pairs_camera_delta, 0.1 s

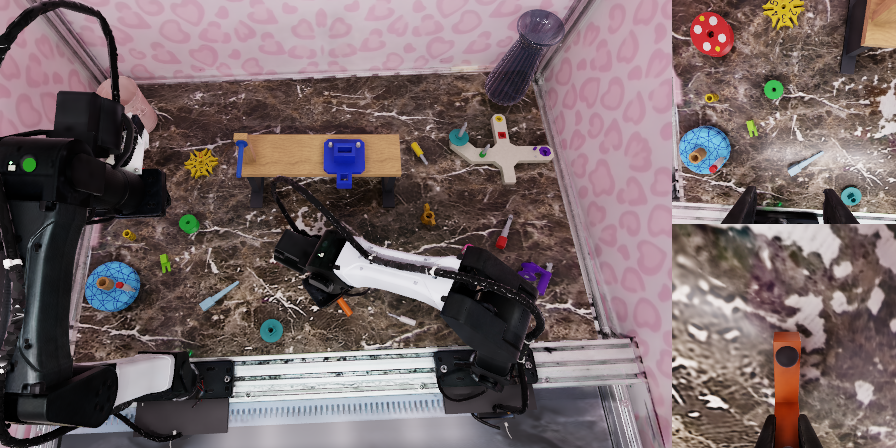R -6 136 850, 1 34 94, 81 -55 20, 14. L -300 -38 654, -2 7 100, 100 -4 2, 41. Camera 879, 0 -34 -94

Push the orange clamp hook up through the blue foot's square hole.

R: position x=+4 y=-17 z=-29 rotation rx=+0.3 ry=-0.2 rz=+3.0 grip=-14 | L: position x=+11 y=+4 z=+3 rotation rx=+1.5 ry=+1.4 rz=-0.3 grip=+7
